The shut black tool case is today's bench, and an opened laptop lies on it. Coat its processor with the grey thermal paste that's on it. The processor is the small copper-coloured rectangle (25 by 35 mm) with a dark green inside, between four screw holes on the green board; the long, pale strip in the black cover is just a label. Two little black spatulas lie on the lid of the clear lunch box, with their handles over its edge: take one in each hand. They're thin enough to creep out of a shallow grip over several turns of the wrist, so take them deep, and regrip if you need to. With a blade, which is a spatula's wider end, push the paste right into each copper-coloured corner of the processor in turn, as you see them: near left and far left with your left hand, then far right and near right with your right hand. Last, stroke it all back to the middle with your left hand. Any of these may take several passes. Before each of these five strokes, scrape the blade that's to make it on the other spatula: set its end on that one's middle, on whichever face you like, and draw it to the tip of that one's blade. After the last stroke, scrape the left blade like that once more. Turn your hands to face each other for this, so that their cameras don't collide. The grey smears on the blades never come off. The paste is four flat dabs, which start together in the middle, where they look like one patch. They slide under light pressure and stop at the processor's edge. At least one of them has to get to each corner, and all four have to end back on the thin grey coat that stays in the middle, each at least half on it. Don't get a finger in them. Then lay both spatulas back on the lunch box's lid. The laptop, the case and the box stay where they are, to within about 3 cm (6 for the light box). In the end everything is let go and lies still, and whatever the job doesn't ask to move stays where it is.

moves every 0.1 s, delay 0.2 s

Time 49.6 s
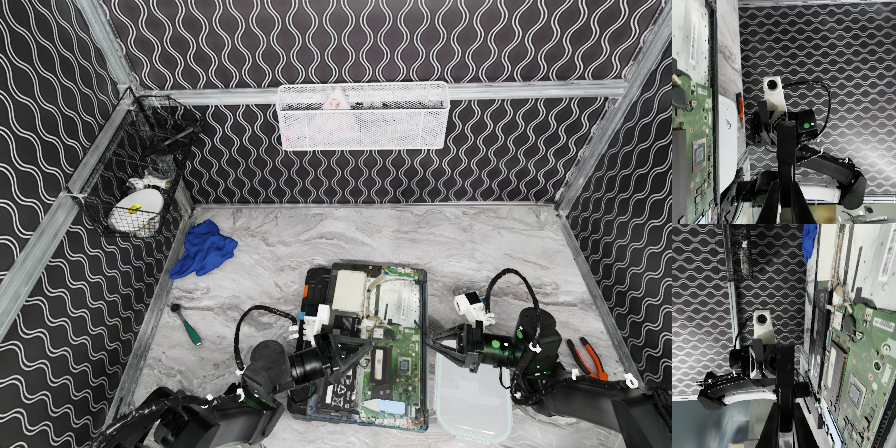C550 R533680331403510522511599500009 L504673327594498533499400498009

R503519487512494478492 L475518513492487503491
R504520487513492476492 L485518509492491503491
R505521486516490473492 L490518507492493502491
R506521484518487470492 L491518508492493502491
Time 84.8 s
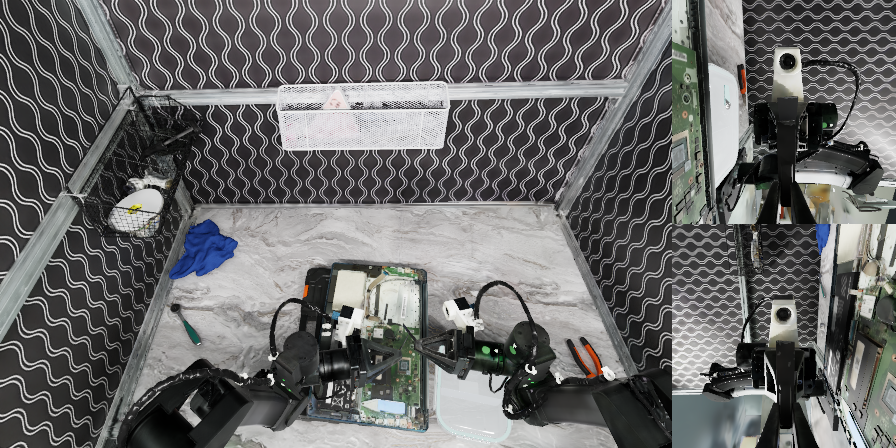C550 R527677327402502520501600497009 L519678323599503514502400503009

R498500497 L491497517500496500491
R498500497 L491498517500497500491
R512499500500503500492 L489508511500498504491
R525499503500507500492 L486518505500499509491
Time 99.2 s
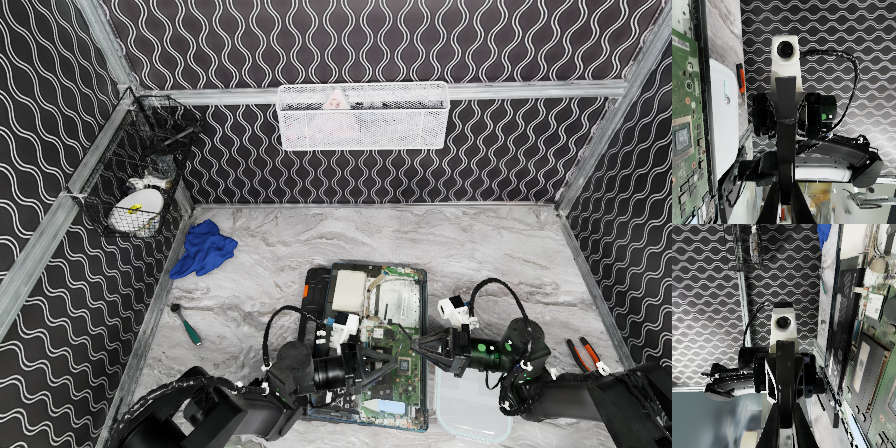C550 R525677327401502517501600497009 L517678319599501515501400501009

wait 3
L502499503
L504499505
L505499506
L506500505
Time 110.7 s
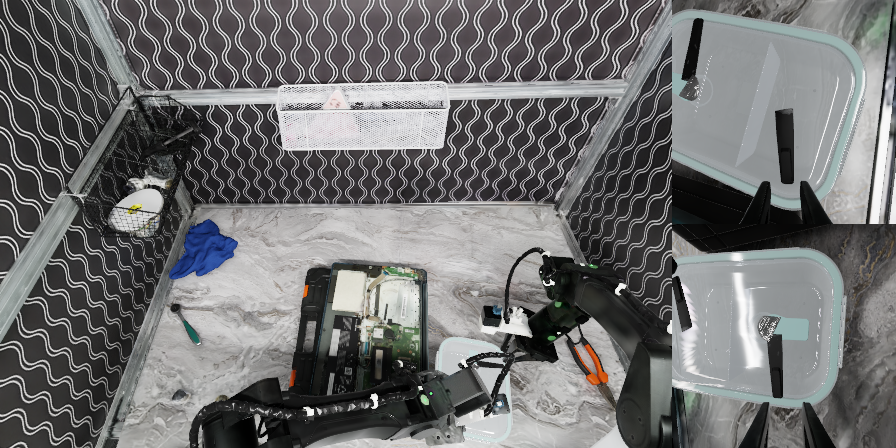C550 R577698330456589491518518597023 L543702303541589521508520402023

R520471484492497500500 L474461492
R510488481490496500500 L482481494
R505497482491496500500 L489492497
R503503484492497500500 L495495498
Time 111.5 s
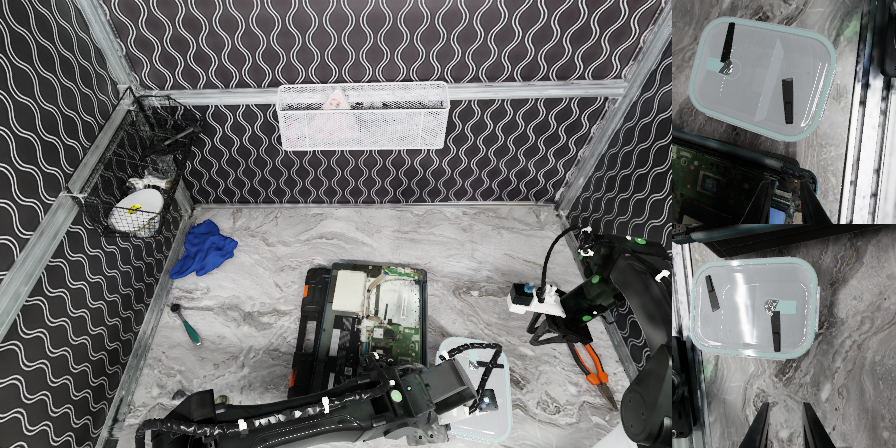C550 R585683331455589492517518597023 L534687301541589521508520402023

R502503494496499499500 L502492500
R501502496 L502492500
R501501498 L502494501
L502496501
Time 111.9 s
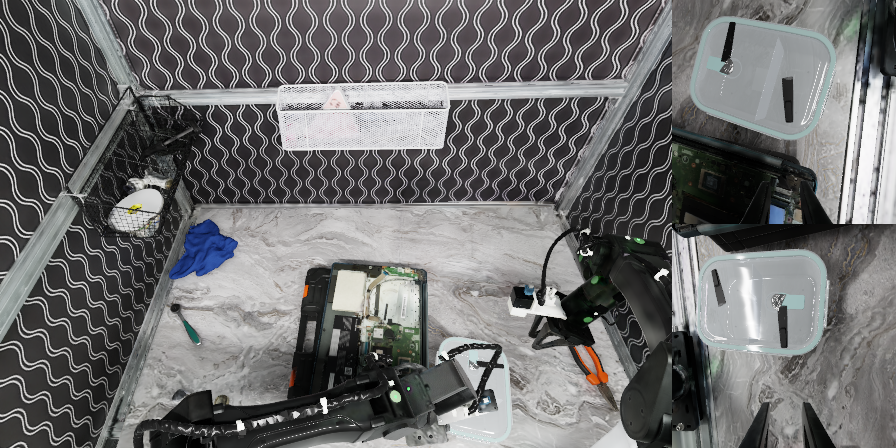C550 R586684329456589488516521596023 L534686300541588522508520402023

L502497501
hold
hold
hold
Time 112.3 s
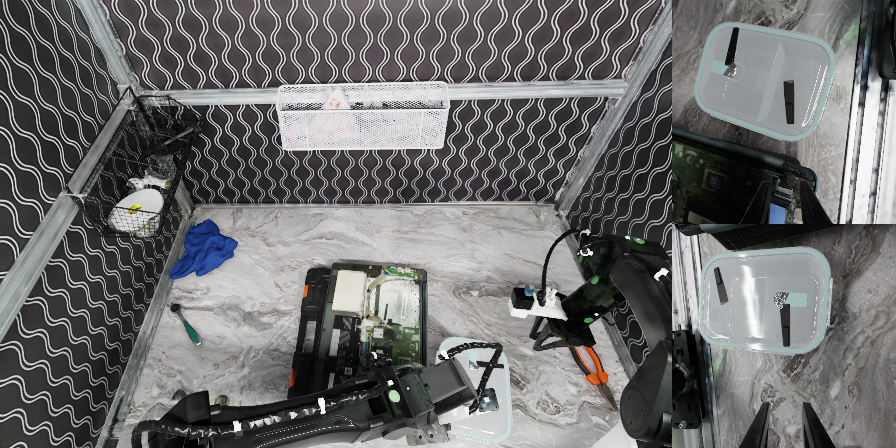C550 R586684329456589487516522596023 L534685301542588522508520402023

hold
hold
hold
hold
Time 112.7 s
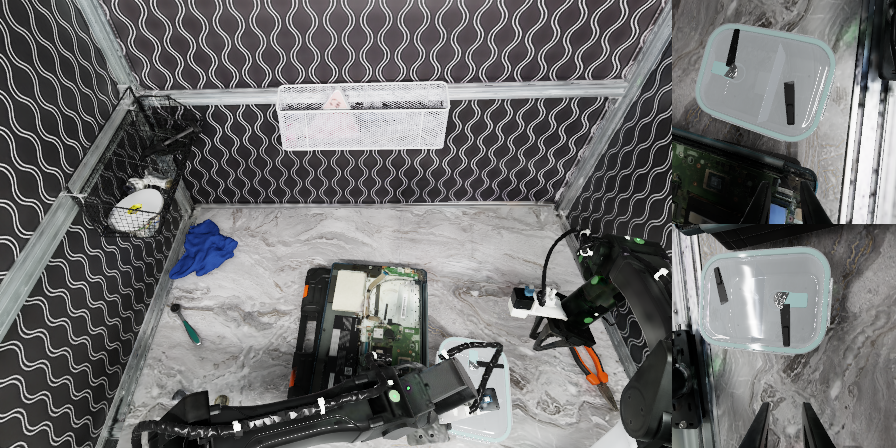C550 R586684329456589487516522596023 L534685301543588522508520402023

hold
hold
hold
hold
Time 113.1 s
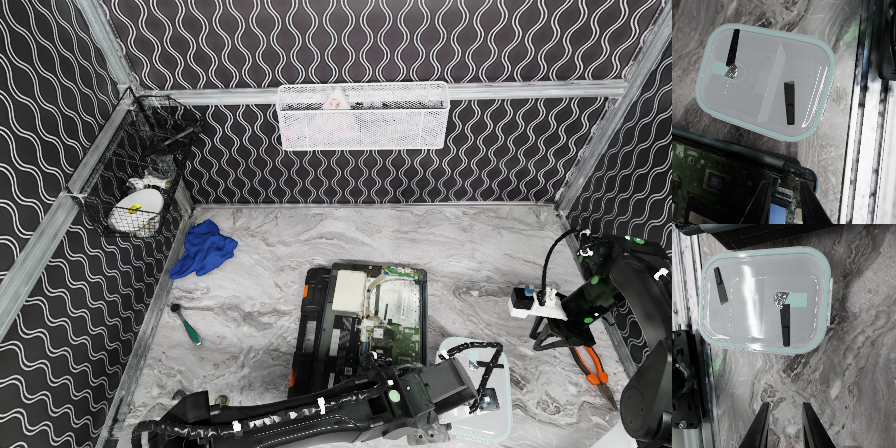C550 R586684329456589487516522596023 L534685301543588522508520402023

hold
hold
hold
hold
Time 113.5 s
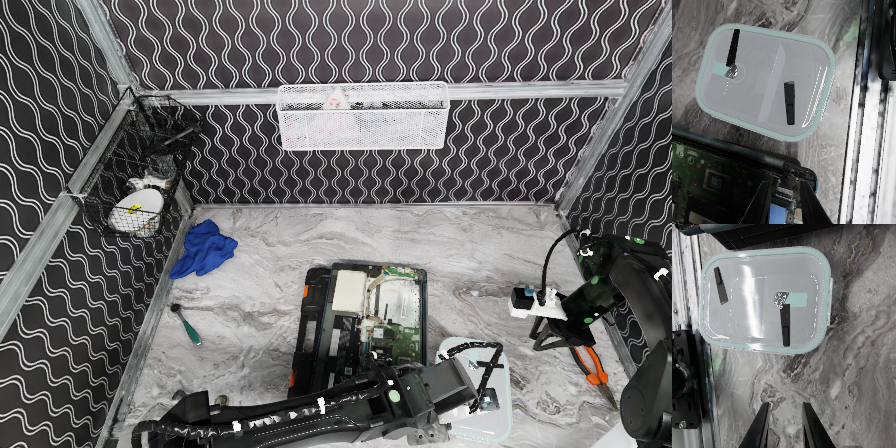C550 R586684329456589487516522596023 L534685301543588522508520402023

done
